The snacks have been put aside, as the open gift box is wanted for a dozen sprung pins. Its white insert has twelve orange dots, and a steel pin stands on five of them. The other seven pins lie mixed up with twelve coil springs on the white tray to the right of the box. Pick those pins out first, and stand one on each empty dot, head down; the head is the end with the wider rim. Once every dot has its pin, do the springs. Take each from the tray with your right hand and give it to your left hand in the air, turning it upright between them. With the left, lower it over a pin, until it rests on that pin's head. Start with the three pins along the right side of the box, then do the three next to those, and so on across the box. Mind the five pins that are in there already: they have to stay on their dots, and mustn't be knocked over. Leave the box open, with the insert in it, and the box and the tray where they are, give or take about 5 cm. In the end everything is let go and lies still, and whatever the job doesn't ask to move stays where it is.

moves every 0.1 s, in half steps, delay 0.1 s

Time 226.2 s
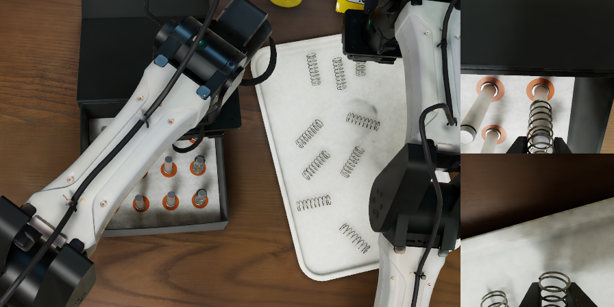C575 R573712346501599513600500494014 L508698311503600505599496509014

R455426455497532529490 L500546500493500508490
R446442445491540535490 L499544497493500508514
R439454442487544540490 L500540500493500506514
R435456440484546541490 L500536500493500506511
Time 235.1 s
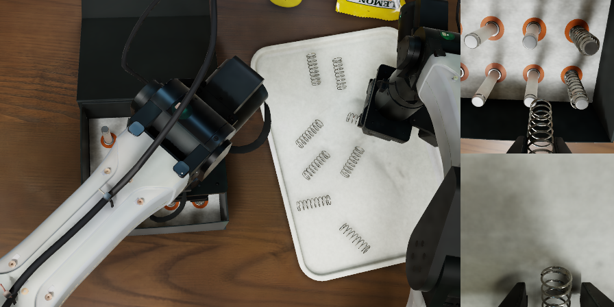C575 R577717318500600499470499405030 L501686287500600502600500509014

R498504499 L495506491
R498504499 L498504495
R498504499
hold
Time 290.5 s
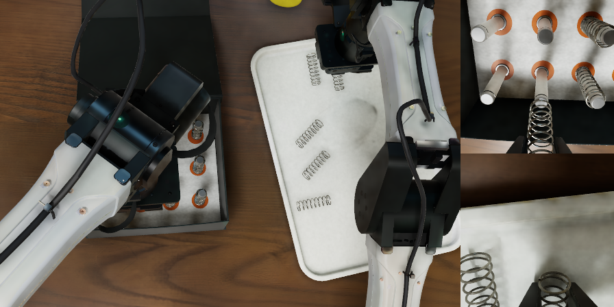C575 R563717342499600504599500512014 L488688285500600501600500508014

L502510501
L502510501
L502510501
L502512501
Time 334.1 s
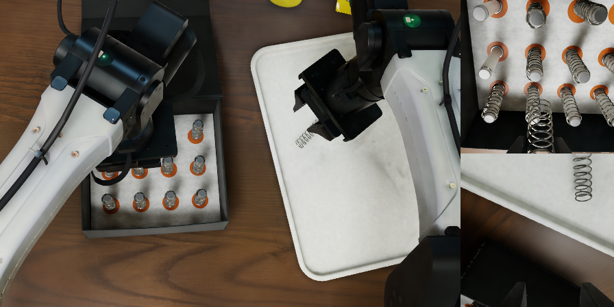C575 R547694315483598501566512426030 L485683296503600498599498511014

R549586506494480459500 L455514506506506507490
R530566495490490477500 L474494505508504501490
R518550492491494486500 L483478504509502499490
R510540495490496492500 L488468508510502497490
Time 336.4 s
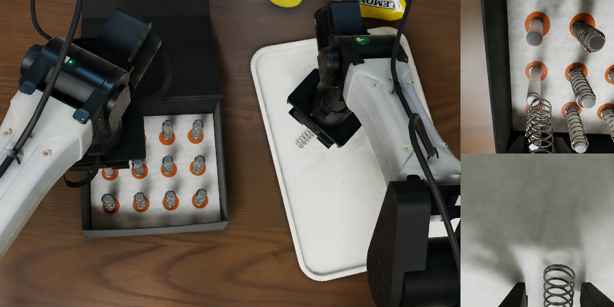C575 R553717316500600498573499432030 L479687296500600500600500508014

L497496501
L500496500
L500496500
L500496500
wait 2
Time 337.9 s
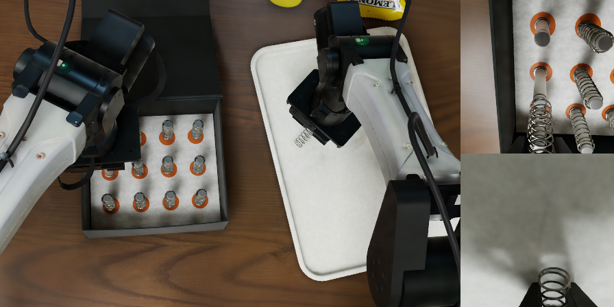C575 R553717316500600498574499432014 L477688296500600501600500509014

hold
hold
hold
hold
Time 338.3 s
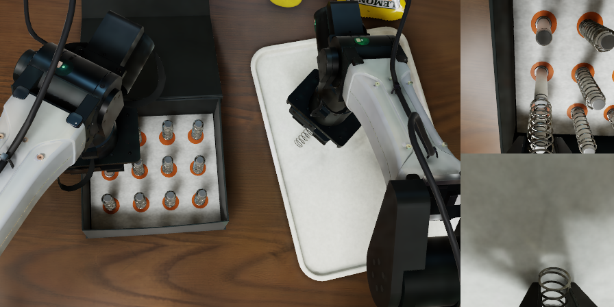C575 R553717316500600498574499432014 L477688296500600501600500508014

L500502500
L500506500
L500508500
L500510500
L501510498
L501512498
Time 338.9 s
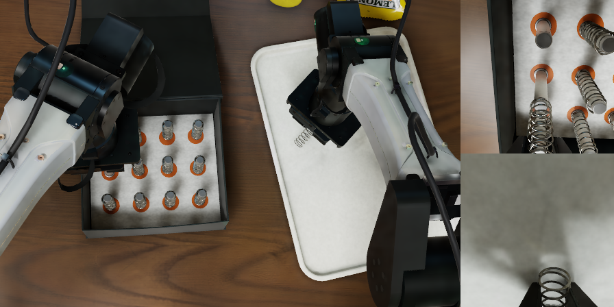C575 R553717316500600498574499432014 L477690296500600501600499508014

L501508498
hold
hold
hold
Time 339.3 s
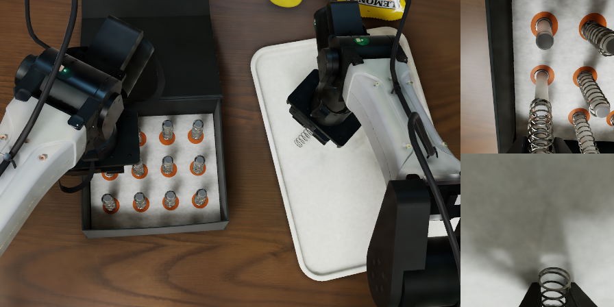C575 R553717316500600498574499432014 L477691296500600501600500508014

R499490504 L501516498
R500482506504500501490 L501532498
R497454507 L500544496
R497428503503502503490 L500546494
R468396488496520533490 L500546494
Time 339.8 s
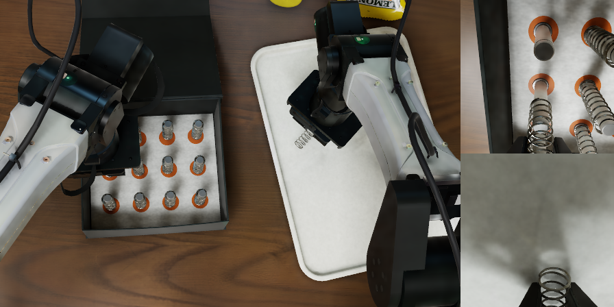C575 R554715314500600494574496432014 L477696296501600502600499508014

R438374478493538562490 L500544494
R411370465483558588490 L502538494
R391368461478568601490 L500534494495500502490
R377372458466570609490 L502526494495500502490
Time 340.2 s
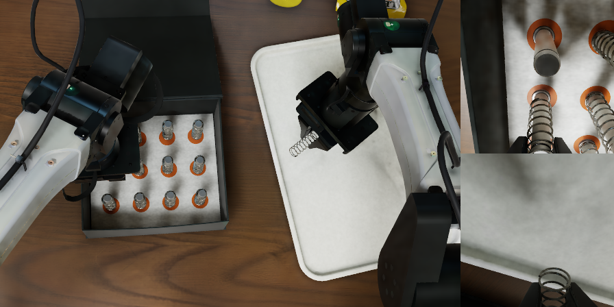C575 R546703307468593484556505417014 L477701296501600503600498508014

R372374448454568613490 L502522494492500503490
R374388449451556599490 L502518494493500502514
R377394456456546586490 L502518494495500502514
R398412475475530559490 L502518494493500502511
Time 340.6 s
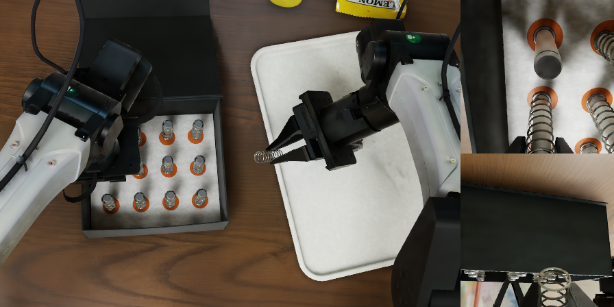C575 R529693297425563478527499404014 L477701296501600503600498508026

R415426486490518537490 L502516494493500502500
R444438495499512523490 L501492496495500502500
R468448494500508515490 L503466497
R483456495500506511490 L512426507501498496500
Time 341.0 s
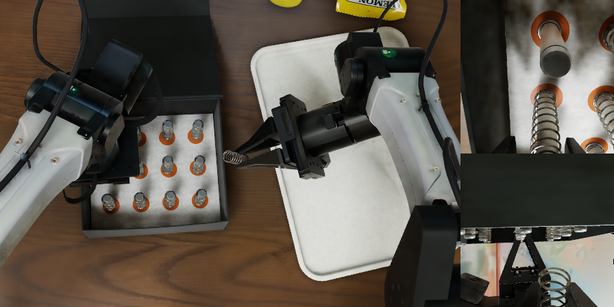C575 R520689296417552480521496402014 L476701294499600499600501508026

R486460497503504510490 L522400515506498491500
R488462497503504508490 L563390514511494468506
R489462496505504509490 L606388509516488444506
R489468496504502506490 L636382497512484425509
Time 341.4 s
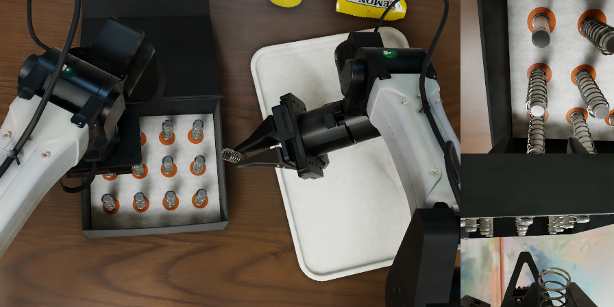C575 R520686296416550482519497402014 L481690296507600500599493511031

R493478497 L656370490511484416507
R494492498 L651376488506488429505
L638386481502490445500
L608430487501494464500
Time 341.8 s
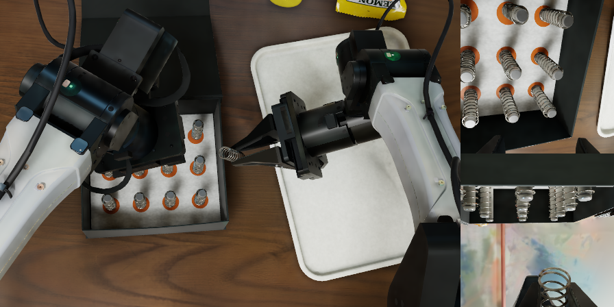C575 R519684296415549483519498402014 L503675295539592507590460516039

L582472493500494478500
L554506500498496489500
L544524502497498492500
L534534500495498496500
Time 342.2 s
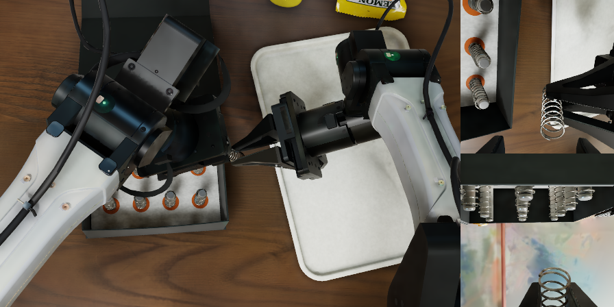C575 R519684296415549483519498402014 L513673296547588510586452516039

L528538494494500498500
L521528491
L514516491
L510508491
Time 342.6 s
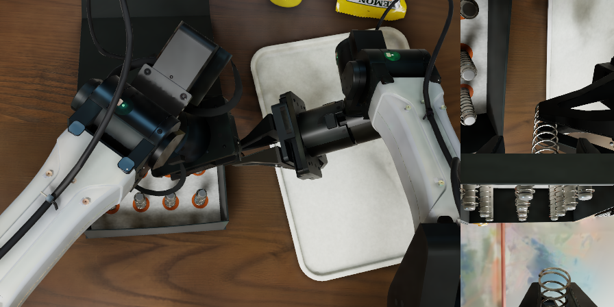C575 R519684296415549483519498402014 L515677296547588510586452517039

L510506491
L510506491
L510506491
L509504493
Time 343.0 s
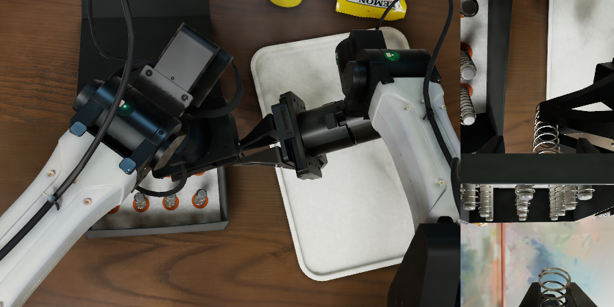C575 R519684296415549483519498402014 L516678296547588509586452517039

L506504496
L503504497
hold
hold
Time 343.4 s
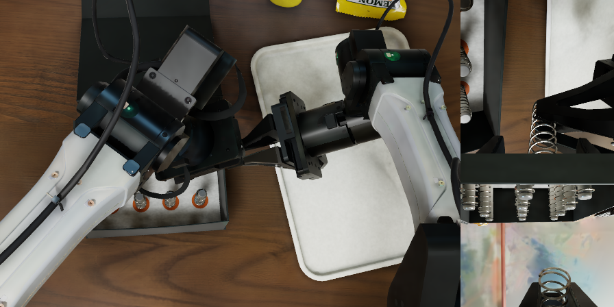C575 R519684296415549483519498402014 L516678295548587508586451518039

hold
hold
L500500500500500500461
L500500500499500502461
L499500502499500502486
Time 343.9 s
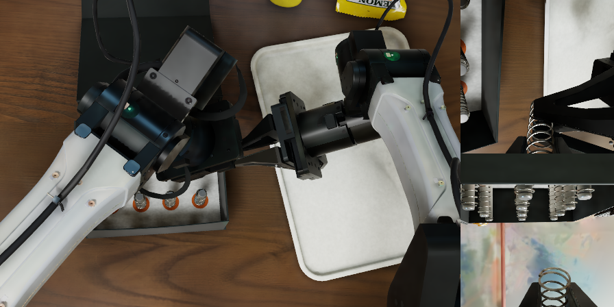C575 R519684296415549483519498402014 L517678295548587508585451518014

L499500502499500502487
L499500502499500502487
hold
R502500501500500500517
R504500501500500500517
R524488505502500501513
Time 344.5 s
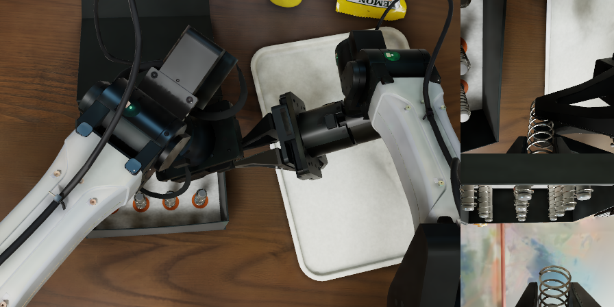C575 R519684295415549482519497402029 L516680295547588506586453519014

R543478510 L500486504
R564472512537490487500 L475486514505502510490
R579478507569480473500 L447490526504502523490
R573484488591464454507 L405500551505508543490
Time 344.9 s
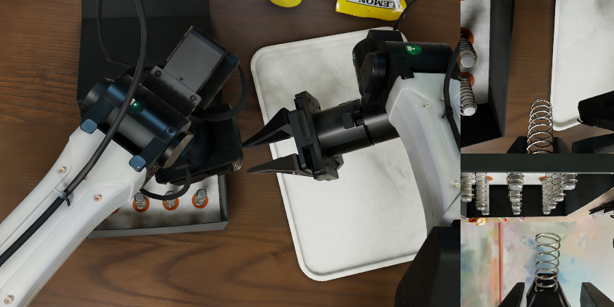C575 R526679295418554485522507403030 L515678294543590503589457519014

R567488472600456442507 L366512574505512560490
R563502465595448434507 L348516587506516567490
R564512463589444427500 L347516588507522565490
R561518464581436420506 L372518568509518544490
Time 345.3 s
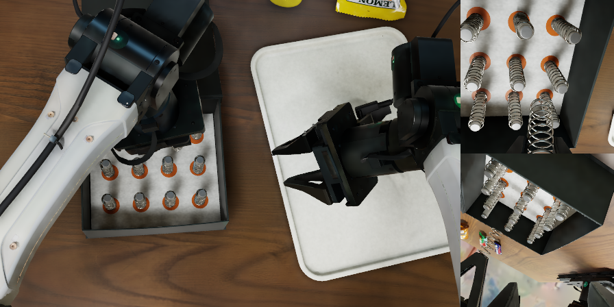C575 R534674289439579506551545427040 L494680303512599497598489515014

R563514465577434414505 L395524554509514527490
R567512471568432408506 L425524527505510515490
R571510472563432404500 L447532509501508509490
R567510481550440410500 L468520498500506504490
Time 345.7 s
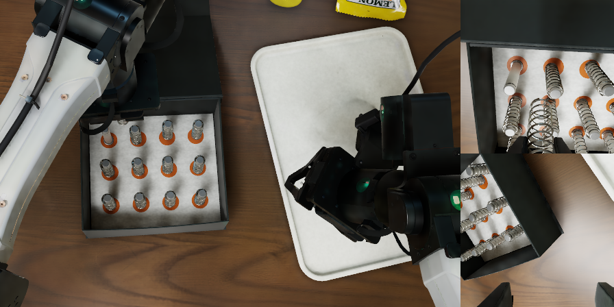C575 R540673282468591526587539470047 L482685310501600499599499510014

R564508484540448415500 L477502498
R553508495527464431500 L483488500
R543508500519474447500 L483484500
R534508507509486465500 L483484500
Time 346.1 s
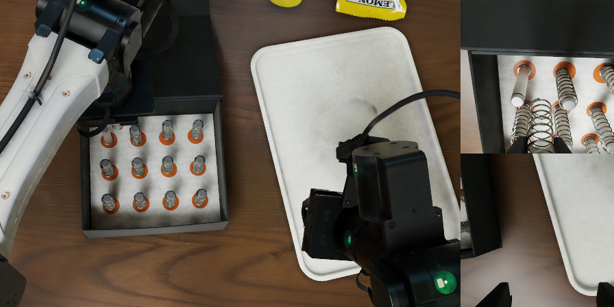C575 R546673278492592539599510498047 L481687309500600498600500508014

R522508509504494478500 L483484500
R513506510501498486500 L487484501
R510508508502498490500 L491488501
R507508509500500494500 L496494500
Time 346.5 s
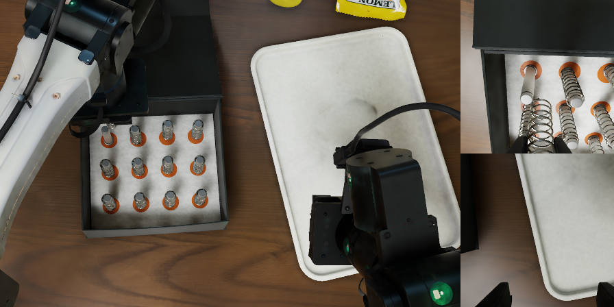C575 R548673278497591540600503501047 L479685309501600500600499509014

R508506507 L498500499
R506506507
R504506506
R503506503
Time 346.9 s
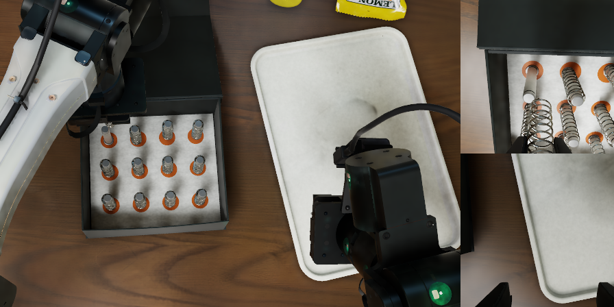C575 R549673279499591541600501502047 L479685309501600500600499508014

R501506503
R501504503
hold
hold
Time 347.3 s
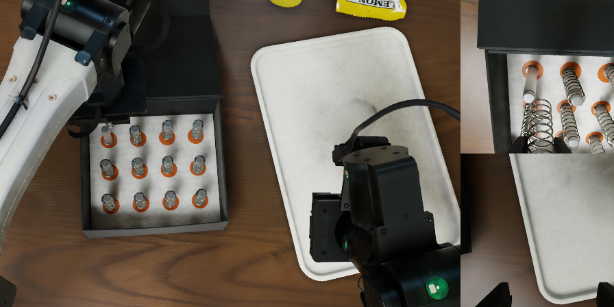C575 R549674279499591540600500502047 L479685309501600500600499508014

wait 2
L498504499
L496506499
L496508499
L496504499
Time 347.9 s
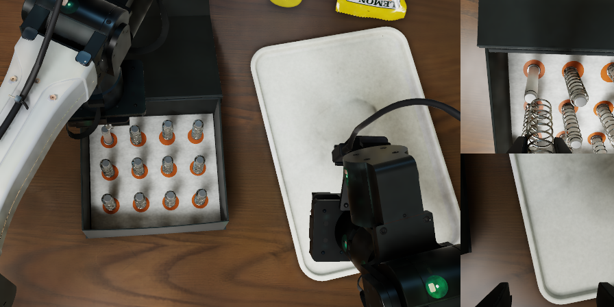C575 R549674279499591540600500502047 L478687309500600499600500509014

L496502499
L494498500
L496496500
L497494501
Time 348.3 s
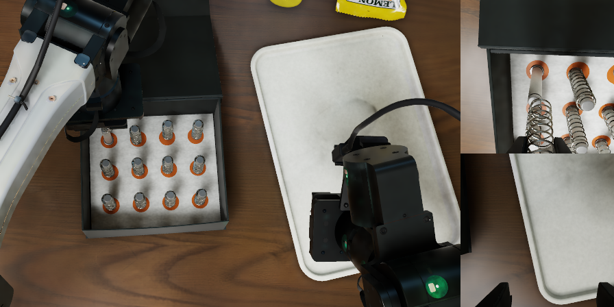C575 R549674279499591540600500502047 L477688308500600499600500509014

L501494503
L501494503
L502492501
L502494501
L502494501
L502496501
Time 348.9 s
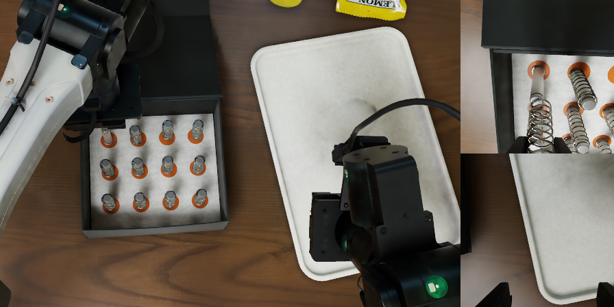C575 R549674279499591540600500502047 L477687308500600500600500509014

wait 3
L498502499
L494504498
L495506496
L495506496
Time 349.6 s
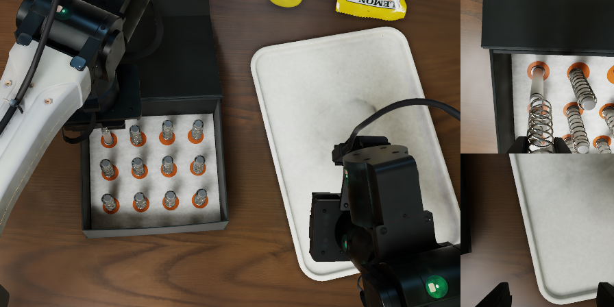C575 R549674279499591540600500502047 L477688308500600500600500508014

L496504499
L496504499
L497504501
L498502499
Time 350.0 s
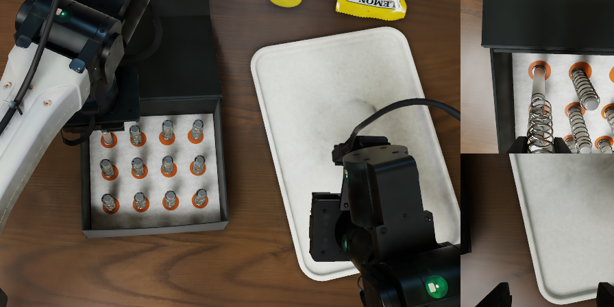C575 R549674279499591540600500502047 L477688308500600500600500508014

L497502501
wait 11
L499504497
L500508496
L500510496
L501506498
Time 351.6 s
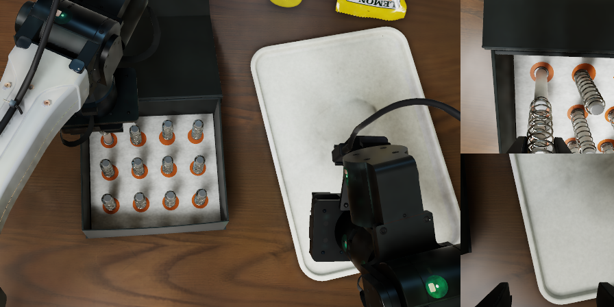C575 R549674279499591540600500502047 L476690308500600500600500509014

L501502498
L500502500
hold
hold
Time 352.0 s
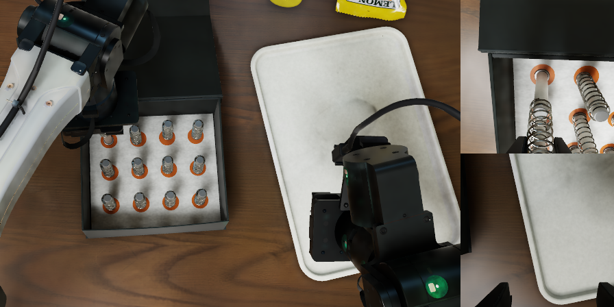C575 R549674279499591540600500502047 L476692308500600499600500509014

L501494498
L501494498
L500494500
L502496501
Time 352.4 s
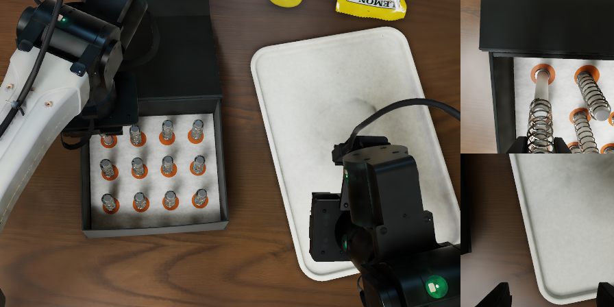C575 R549674279499591540600500502047 L476691308500600500600500509014

hold
hold
L502514501
L502528501
L500542496
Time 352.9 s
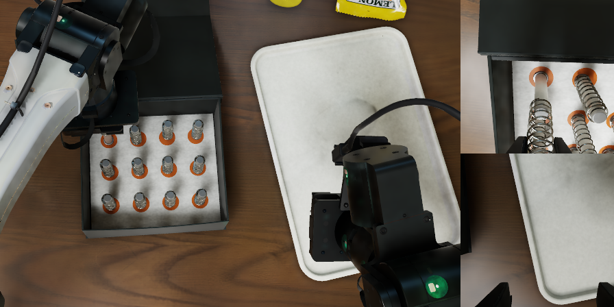C575 R549674279499591540600500502047 L477693308501600501600499509014

L500548494
L500546494
L500542494
L500536494
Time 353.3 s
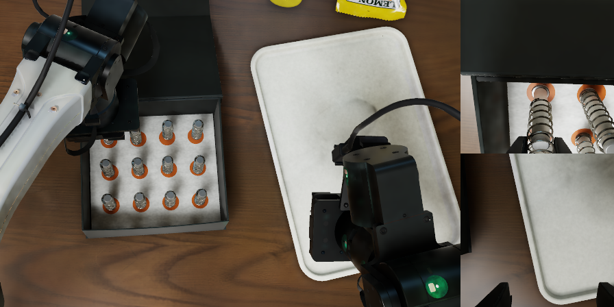C575 R549674279499591540600500502047 L476700308501600502600499509014

L500530494
L501522496
L500518494
L501514496495500502514
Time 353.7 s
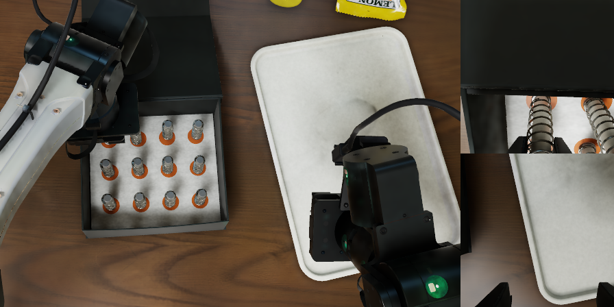C575 R549674279499591540600500502047 L476701308501600502600499508014

L502514494495500502514
L501514496495500502511
L501512496
L501492496
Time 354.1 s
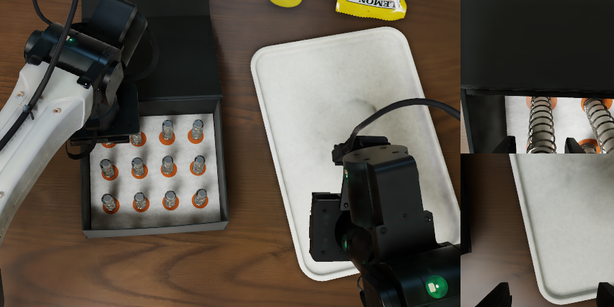C575 R549674279499591540600500502047 L476701308501600502600499508026

L503470499
L507440505
L510422508504500500500
L532416485519500501512
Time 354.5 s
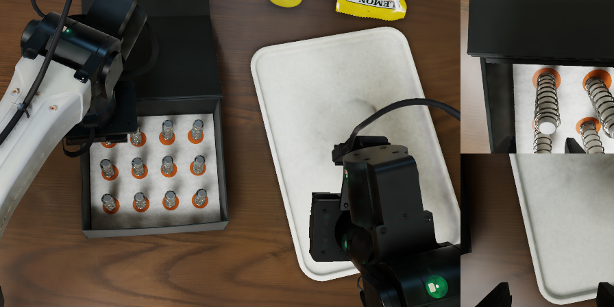C575 R549674279499591540600500502047 L476694306500600498600500509026

L554412461532500502512
L569402433542500503517
L575398424548496504512
L557418432543492506513
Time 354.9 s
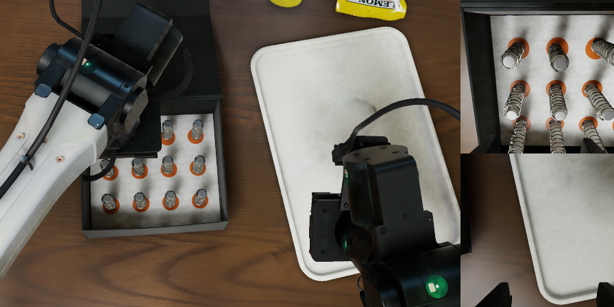C575 R549674279499591540600500502047 L487680297500599517600499504049

L541440445536488508508
L522462466528486506507
L512472479524488505500
L501480492516490504500
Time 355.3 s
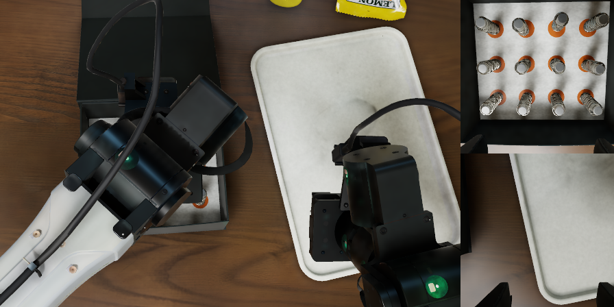C575 R549674279499591540600500502047 L494672289498595531600501506059

L496486499512492503500
L494490500508494501500
L496490499506496500500
L498490499
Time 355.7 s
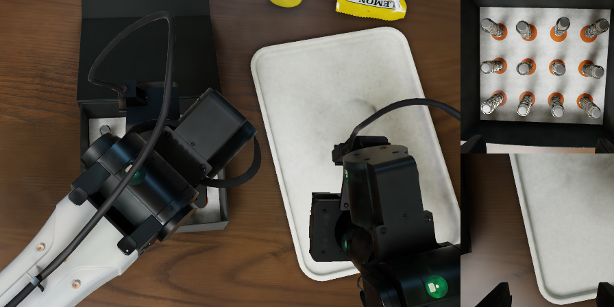C575 R549674279499591540600500502047 L494672289496594533600501508059

L499490497
L499492497
L499496497
hold
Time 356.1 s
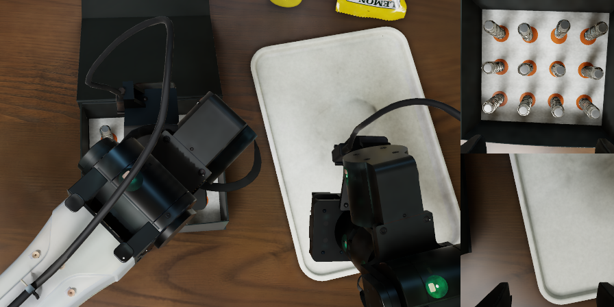C575 R549674279499591540600500502047 L494670289496593535600501509059

hold
hold
hold
hold
